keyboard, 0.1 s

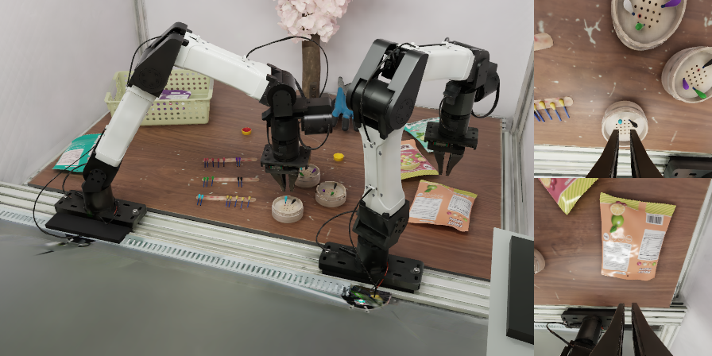R 370 688 1058, 1 100 4, 95 1 -30, 11. L 43 763 1105, 7 99 10, 98 -5 -19, 14. Camera 828, 0 56 83, 100 0 0

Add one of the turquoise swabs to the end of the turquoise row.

L> f1 s1
